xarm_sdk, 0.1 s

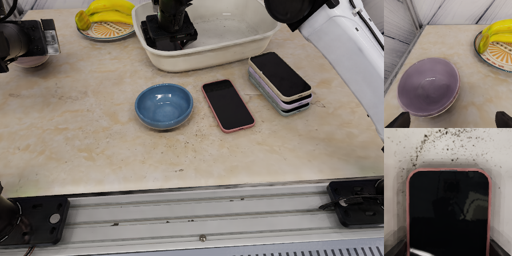R 462 56 21, 33 16 -93, 31 -95 -5, 76. L 383 352 110, 88 20 -44, 18 -98 -8, 87. Camera -155 14 410, 65 -2 -76, -5 -100 -2
right.set_servo_cartesian([462.1, 55.6, 20.7, -177.1, -21.5, 17.1])
right.set_gripper_position(737)
left.set_servo_cartesian([382.7, 352.4, 110.3, -169.1, -63.4, 0.9])
left.set_gripper_position(850)

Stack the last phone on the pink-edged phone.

right.set_servo_cartesian([463.1, 38.4, 96.9, -176.1, -24.5, 15.9])
right.set_gripper_position(598)
left.set_servo_cartesian([382.8, 352.5, 110.6, -169.1, -63.5, 0.9])
